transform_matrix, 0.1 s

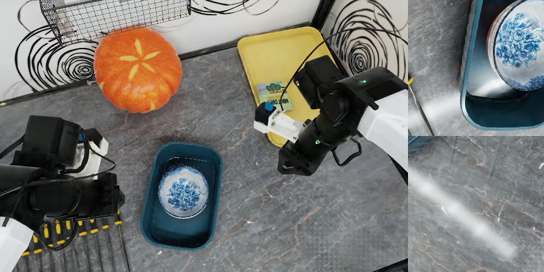R 299 -225 164, -1 32 -95, 52 -81 -28, 16. L 329 111 191, 7 -33 -94, -24 -92 30, 13. Camera 148 -3 754, 41 -13 -90, -31 -95 0
right matrix: 0.854 0.521 -0.014 0.299 0.497 -0.806 0.322 -0.225 0.156 -0.282 -0.947 0.164; gripper: 0.016
left matrix: 0.968 -0.238 0.073 0.329 -0.202 -0.922 -0.330 0.111 0.146 0.305 -0.941 0.191; gripper: 0.013

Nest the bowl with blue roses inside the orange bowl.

right matrix: 0.854 0.521 -0.014 0.299 0.497 -0.806 0.322 -0.225 0.157 -0.281 -0.947 0.164; gripper: 0.018
left matrix: 0.969 -0.236 0.073 0.328 -0.200 -0.923 -0.330 0.112 0.145 0.305 -0.941 0.189
